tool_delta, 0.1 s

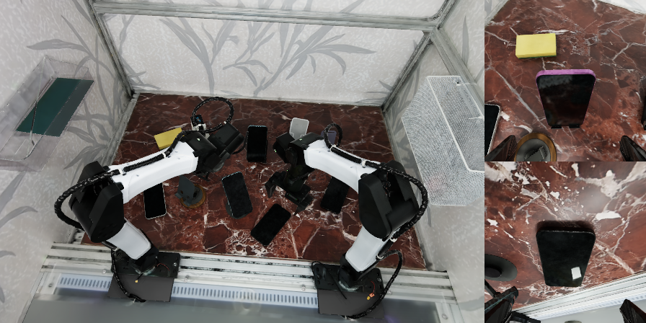R 143 806 370, -18 95 -25, 78 -1 -62, 90. L -116 716 508, -26 70 66, 93 1 36, 90. Camera 898, 1 84 55, 100 -1 0

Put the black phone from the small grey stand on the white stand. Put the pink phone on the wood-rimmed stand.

R505494531504501500501 L502498531502501501501
